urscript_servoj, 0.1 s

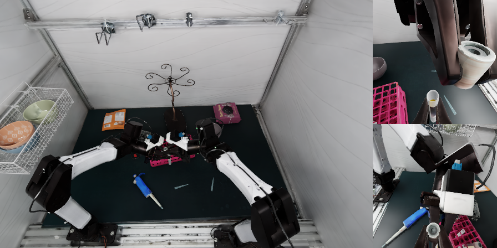R joints 28 81 61 -11 -57 -33, 264 -5 259, 2 96 -29, 100 1 10, 15. L joints -26 95 60 -9 64 40, 280 3 186, -11 -95 -29, -99 11 2, 11. Camera -112 -110 876, 64 5 -77, 6 -100 -1
servoj([0.4824, 1.4171, 1.0651, -0.1918, -0.9932, -0.5715]) # right
rq_move(215) # right
servoj([-0.4496, 1.6530, 1.0466, -0.1618, 1.1143, 0.6928]) # left
rq_move(224) # left

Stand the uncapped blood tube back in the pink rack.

servoj([0.4616, 1.4745, 1.0395, -0.1643, -1.0214, -0.5281]) # right
rq_move(255) # right
servoj([-0.4459, 1.6411, 1.0220, -0.1171, 1.1512, 0.7031]) # left
rq_move(255) # left
